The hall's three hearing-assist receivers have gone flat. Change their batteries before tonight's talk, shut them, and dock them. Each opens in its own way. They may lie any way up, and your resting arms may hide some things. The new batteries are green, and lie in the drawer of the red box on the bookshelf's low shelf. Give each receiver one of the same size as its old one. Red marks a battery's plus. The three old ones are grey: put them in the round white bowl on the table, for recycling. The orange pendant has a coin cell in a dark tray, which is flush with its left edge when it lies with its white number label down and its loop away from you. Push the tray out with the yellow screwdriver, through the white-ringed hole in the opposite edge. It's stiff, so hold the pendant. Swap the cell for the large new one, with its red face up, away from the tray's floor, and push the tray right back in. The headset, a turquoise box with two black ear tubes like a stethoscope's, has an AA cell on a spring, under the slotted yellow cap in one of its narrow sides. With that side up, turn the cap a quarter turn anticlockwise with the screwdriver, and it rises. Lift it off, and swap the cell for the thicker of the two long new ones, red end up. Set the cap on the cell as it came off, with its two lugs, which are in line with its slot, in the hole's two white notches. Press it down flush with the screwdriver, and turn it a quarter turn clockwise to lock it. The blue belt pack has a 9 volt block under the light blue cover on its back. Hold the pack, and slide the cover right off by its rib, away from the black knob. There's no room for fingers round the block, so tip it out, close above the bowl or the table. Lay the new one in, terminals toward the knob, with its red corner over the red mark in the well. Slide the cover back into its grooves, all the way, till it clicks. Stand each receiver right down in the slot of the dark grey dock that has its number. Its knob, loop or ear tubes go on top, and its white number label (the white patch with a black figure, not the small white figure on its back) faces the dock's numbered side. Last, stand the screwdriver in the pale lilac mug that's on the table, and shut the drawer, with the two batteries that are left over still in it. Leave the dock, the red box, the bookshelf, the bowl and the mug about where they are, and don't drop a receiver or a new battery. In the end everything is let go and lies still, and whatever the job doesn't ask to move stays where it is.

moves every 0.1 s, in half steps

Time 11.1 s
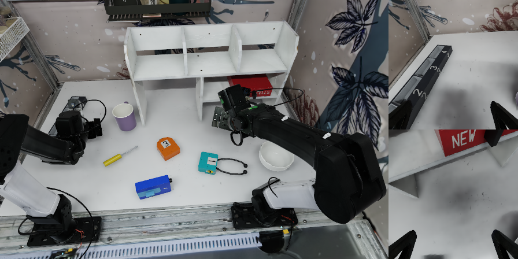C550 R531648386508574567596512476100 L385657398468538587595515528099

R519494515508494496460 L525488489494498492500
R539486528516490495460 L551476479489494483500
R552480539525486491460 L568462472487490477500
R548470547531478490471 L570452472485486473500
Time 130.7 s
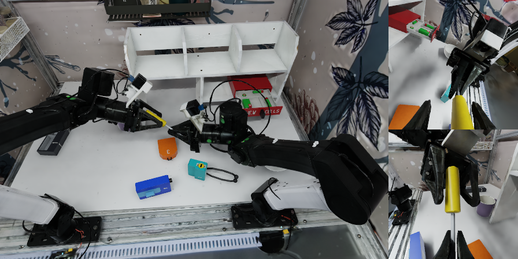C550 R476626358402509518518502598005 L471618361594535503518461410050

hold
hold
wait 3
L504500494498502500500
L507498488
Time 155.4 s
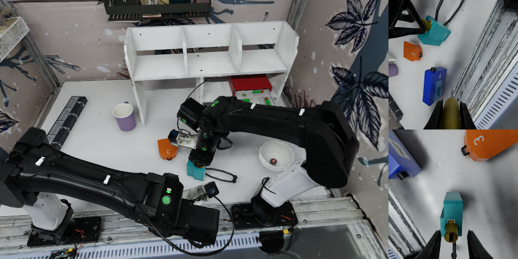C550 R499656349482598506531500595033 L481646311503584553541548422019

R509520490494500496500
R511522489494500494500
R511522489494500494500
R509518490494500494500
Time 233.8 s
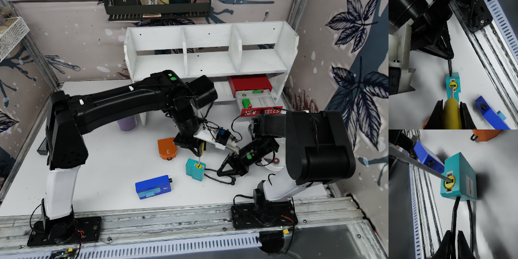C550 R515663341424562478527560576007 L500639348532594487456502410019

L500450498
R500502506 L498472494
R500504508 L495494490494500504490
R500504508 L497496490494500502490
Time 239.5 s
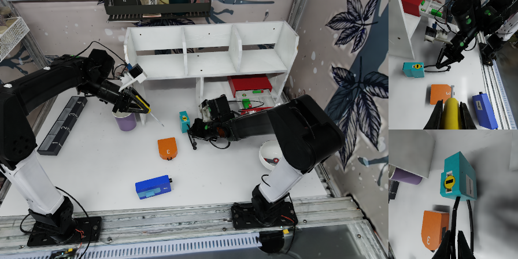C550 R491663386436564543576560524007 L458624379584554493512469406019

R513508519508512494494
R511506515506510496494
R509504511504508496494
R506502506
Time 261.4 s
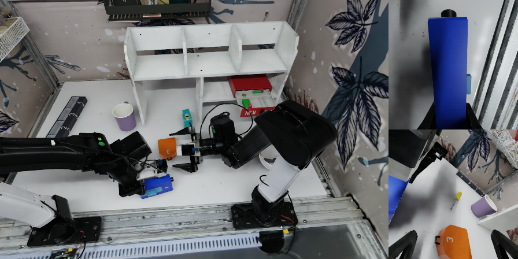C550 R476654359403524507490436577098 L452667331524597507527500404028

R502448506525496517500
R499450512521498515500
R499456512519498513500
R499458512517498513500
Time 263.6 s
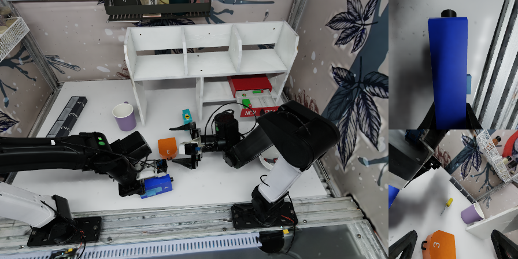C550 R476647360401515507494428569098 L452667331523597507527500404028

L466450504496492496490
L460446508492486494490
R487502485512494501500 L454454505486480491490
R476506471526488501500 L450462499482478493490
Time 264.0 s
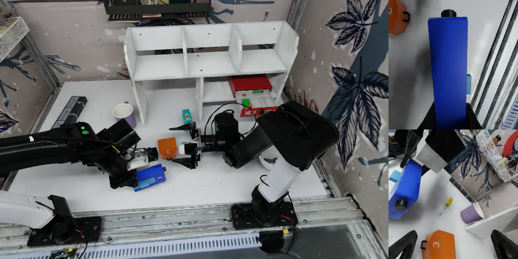C550 R475648360401516507493427568098 L446658334525596508537498407028

R466508460538484502500 L450466495478476491490
R462506454548480505500 L454464495479476489490
R466504454552482505500 L458462496479476487490
R468504456552482507500 L460462494479478487490
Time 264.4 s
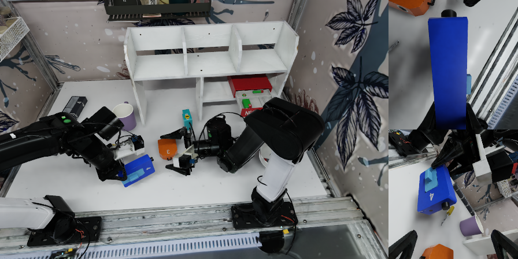C550 R470649354401514500488418555098 L439654336527596505551490414028

R480500469540488506500 L475472489483488489490
R482504471538490504500 L489484483488496491490
R484502471538490504500 L501492480492504494490
R484502471532490504500 L505494482494504494490
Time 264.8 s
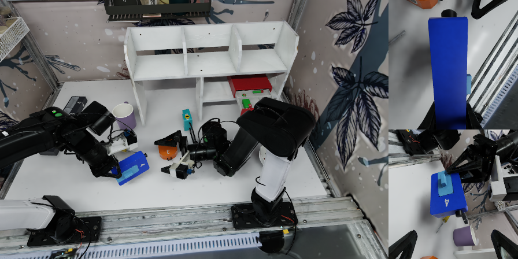C550 R466650349401512496487408537098 L435651336528596502557485419028

R485506475528490504500 L505494486494504492490
R487504479526492503500 L507494488496504492490
R487502477524492503500 L507494490496504494490
R489498481520494503500 L502498494
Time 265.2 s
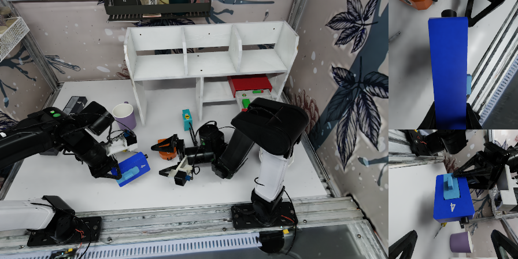C550 R464651346401512493486405528098 L436650335531595500555482419028

R489498483520494503500
R489502483520494501500
R487502481520492501500
R489502483518492501500
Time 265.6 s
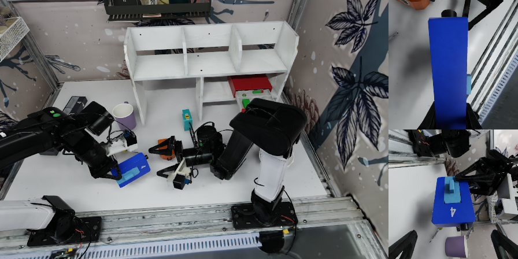C550 R462650345401512492487403520098 L436650334532595499554481418028

R493504488514494501500
R497506490510496501500
R499506490506496500500
R499502490506498500500
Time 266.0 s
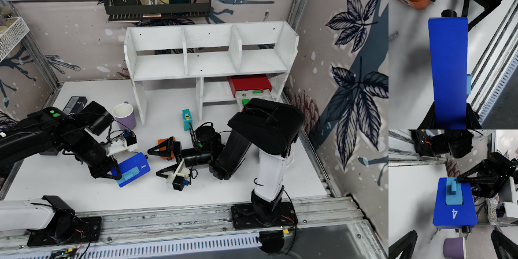C550 R462651345401512491486403518098 L436650334532595499555481418028

R499500490506498500500
R498500492
R502500494
hold
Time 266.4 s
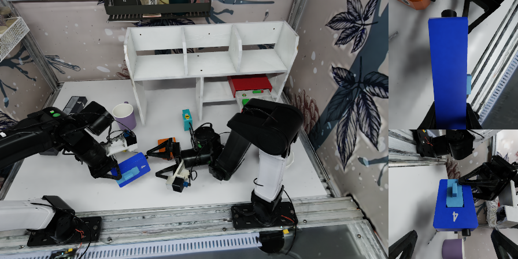C550 R461651344401512491486402515098 L436650334532595499555481418028

hold
R502500496
hold
hold
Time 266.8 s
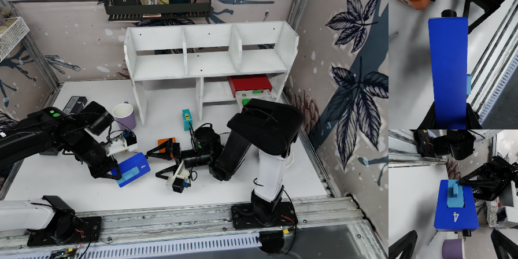C550 R461651343401513491486402515098 L436650334532595499555481418028

hold
hold
hold
hold
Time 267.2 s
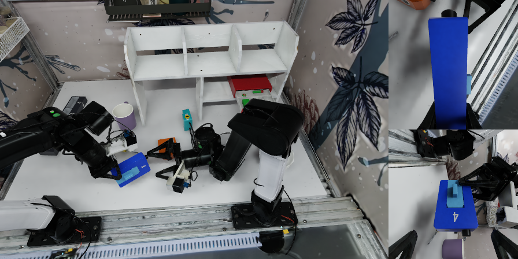C550 R461651343401512491486402515098 L436650334532595499555481418028

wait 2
R483500511500502502500
R469498518502504502500
R467498520
R463502518
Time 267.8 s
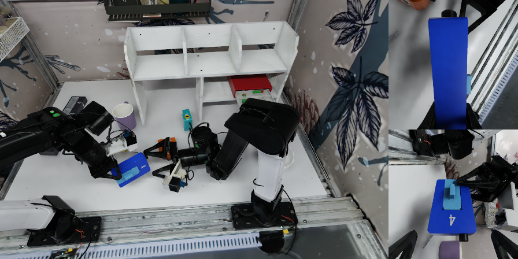C550 R458650344401511491488402513098 L436650334532595499555481418028

R465506512500504500500
R466510508
R470510504
R474508505496500500500
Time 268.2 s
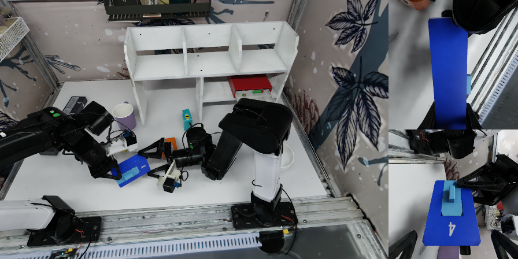C550 R454651344401511491488402512098 L436650334532595499555481418028

R476506501
R476506499496496498500
R476506497496496498500
R478508499496496498500
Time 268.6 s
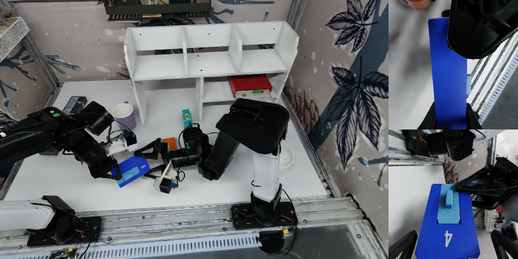C550 R452649343401510490489401511098 L436650334532595499555481418028

R486516501494498496500
R490518503492498496500
R492516506494500496460
R492514506494500496460
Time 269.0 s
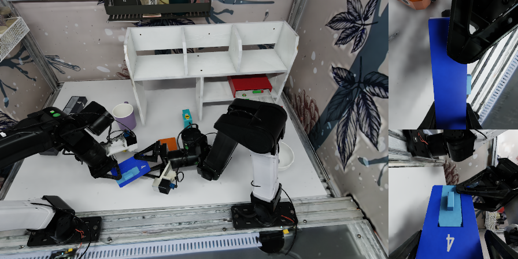C550 R451651343401511489488402512075 L436650334531595499555481418028

R492510506494500498460
R494504506496500500460
R494502504498500500460
R496502504498500498460 L504500500
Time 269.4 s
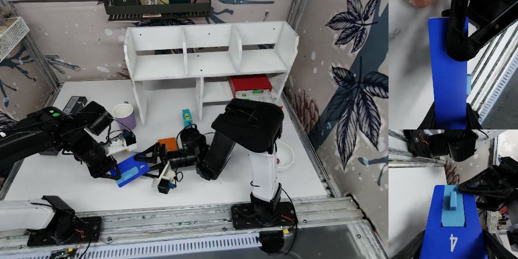C550 R450651343401511488487402513070 L435650334531595499556481419028

R498502504 L504500500
R498502504 L504498502
L504498502
L504498502
L506498502
L506498502
L506498502
L506498502
L506498502502502498527
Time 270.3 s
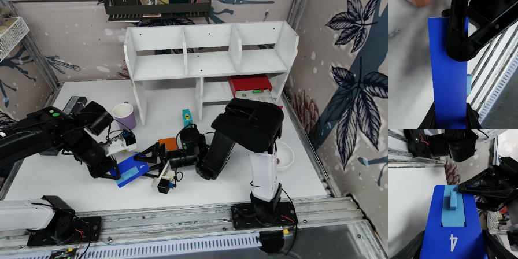C550 R450651343401511488487402513070 L435650334531595499556481419028

L506498502502502498527
L506498502502502498523
R500488502504500504490 L500500496
R500478502505500510490 L496502494
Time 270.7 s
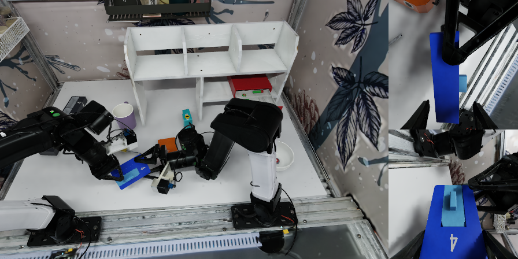C550 R450655343402516488482403517070 L436650335532595501555482419053

R500476502505500510490 L496502494
R500476502505500510490 L496502494
R500480500506500508490 L496502494
R500484500506500506490 L486472493
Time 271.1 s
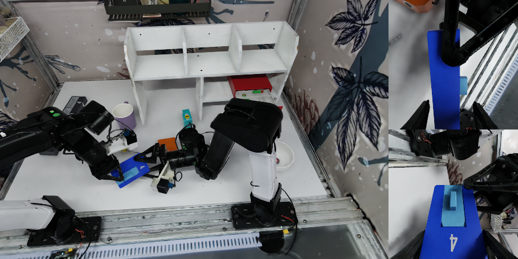C550 R450653343402514489485402516070 L436650335532595501555482419053

R500490500 L476444495
R502494500 L472424496
R502496498 L476446497
L481478487
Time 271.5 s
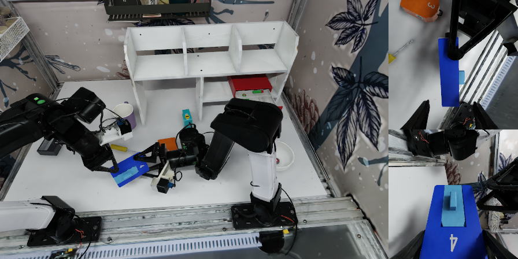C550 R450652343401512489487402515070 L435640336533594502554483418053

R518504503486504495490 L485500483494500504500
R536510508473510488490 L489502489
R550516507461512484490 L492500496
R554522507453514481490 L492500498
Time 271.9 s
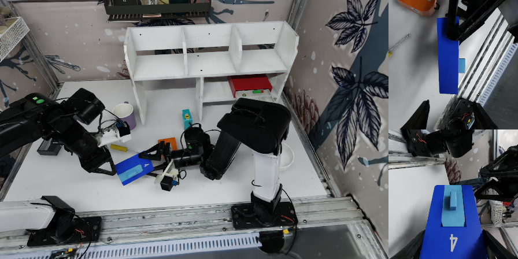C550 R455651345401513492486404524070 L433640335532595500554482418053

R552530503447512479490 L494500498
R552538499443510475490 L496500498
R554540497441510475490
R556540495439510475490
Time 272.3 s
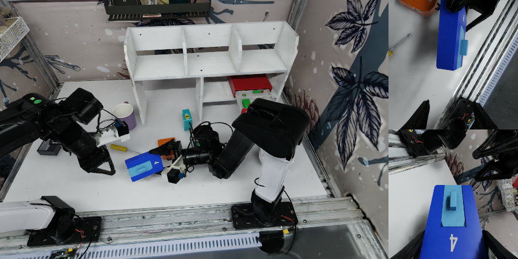C550 R462653347402519497482413545070 L433640335532595501555482418053

R557542491439508475490
R557546487437508475490
R557546485437508475490
R557548483435506472490
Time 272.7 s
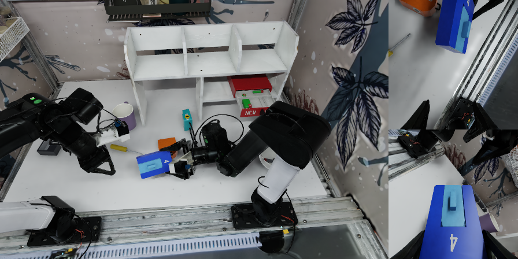C550 R470655349403526501481427566070 L433640335532595501555482418053

R557548481435506474490 L524512505507506490477
R559548479433506474490 L547522511513512483477
R560550473431504474490 L569528518519518473488
R560550469431504474490 L585524529524520467500
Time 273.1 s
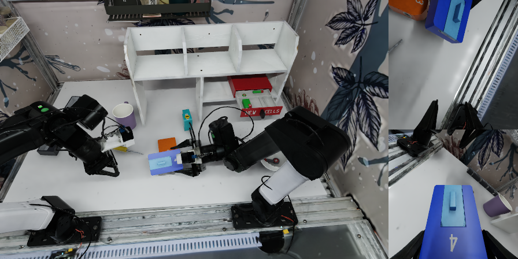C550 R478658352406534502482446582070 L437645334537593501549481415031

R560548467429502476490 L592520537528518463500
R558542467431502478490 L596516541530518460500
R554534469431502480490 L598514541530518460500
R552526469433502482490 L600510544530518458500
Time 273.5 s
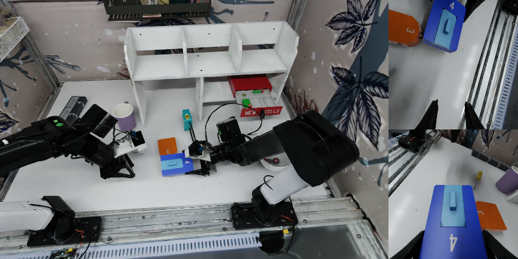C550 R488664353410544500486470594070 L448651337551586506537484409031

R548522467437500485490 L602508542530518458500
R546522460439498489490 L602510542530518458500
R530526456448494493490 L602506540532518458500
R519530451456492498490 L604504542532520456500
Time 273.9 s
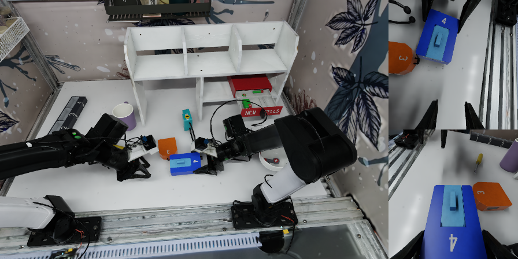C550 R494668354414550498491488599070 L459657341564577508527488404031

R507528450466490502490 L602498540532518456500
R500522456472490504490 L594492537530516458500
R498518458476490507490 L580482530528514463500
R498518460478490507490 L569480526524512469500
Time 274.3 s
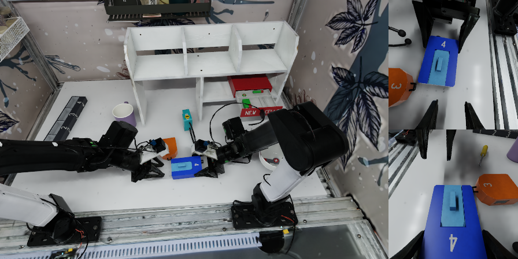C550 R495671354415552495490493599070 L468661344573568509520492402031

R500518460479490509490 L559482519519508475500
R500518458479490509490 L551490513515506483500
R500516456480490507490 L540492508511504487500
R502514456478490505490 L534492508509502488500
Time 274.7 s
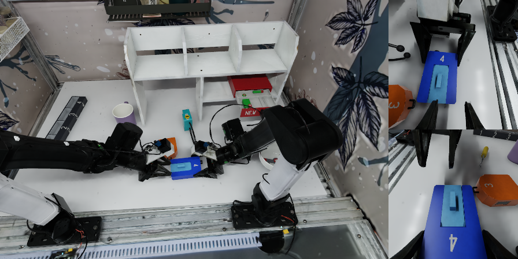C550 R494672354414550495489492599070 L475661345578562510516497401031

R504512456478492503490 L530494510509500490500
R506512456476492503490 L530498508506500492500
R506512456476492503490 L530500506506500494500
R506512456476492503490 L528500510506498494500
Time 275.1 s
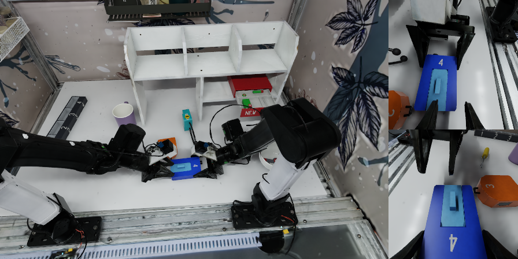C550 R494673353413549493488493599070 L477663345579561509514497401031

R506512458478494501490 L525494511506498494500
R506508464480496499490 L521490513506496494500
R505506474484498497490 L519486513506496494500
R503506484488498497490 L519486513508496492500
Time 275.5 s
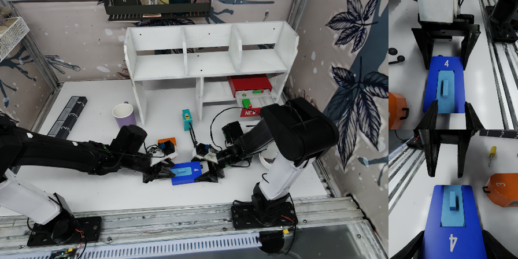C550 R494673349413547488486499599070 L477663345579561509514496401031

R503504490494500498490 L517486513508496492500
R502504494 L517486513508496494500
R502504498 L513490511506498496500
R502504498 L508494508
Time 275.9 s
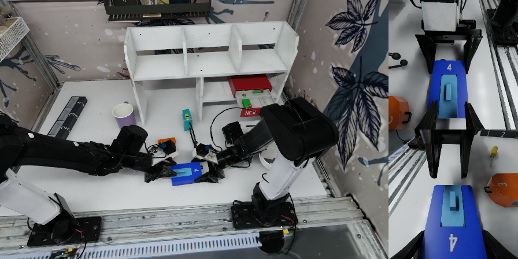C550 R494673349413547488485499599070 L479663346580560511515499401031

R502504498 L506494508
R502502498 L506492506
R502502498 L504492504
R502502498 L504496502
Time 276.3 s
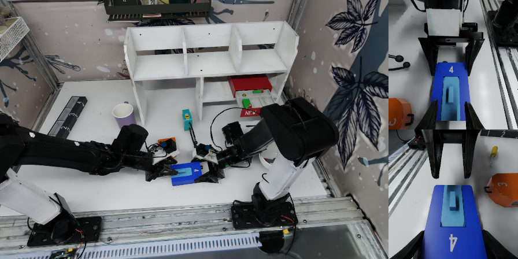C550 R494673349413547487485499599070 L480662347580559512515500401031

R502502498
R502502498
R502502498
R502502498
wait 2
